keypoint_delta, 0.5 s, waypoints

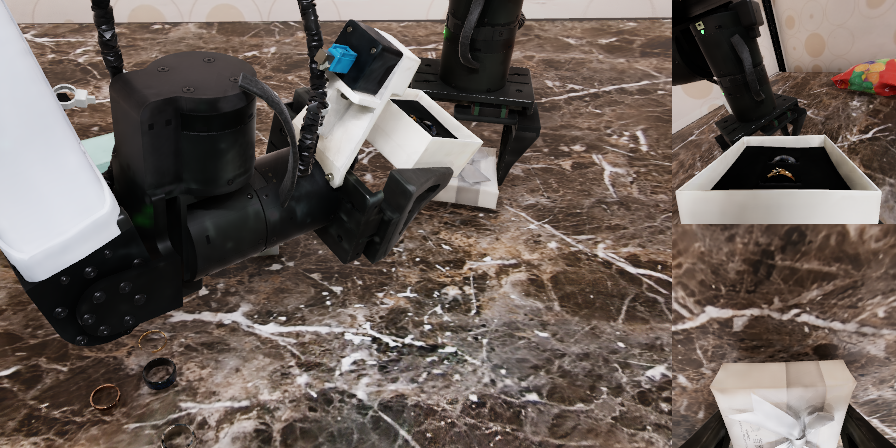R 111 368 517, -4 100 -4, 99 4 -15, 75. L 48 286 420, 76 12 64, 61 22 -76, 69. Camera 397, 0 65 76, 100 1 0

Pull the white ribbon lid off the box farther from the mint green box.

R500512505516504507506496502 L500500500497499503503501497
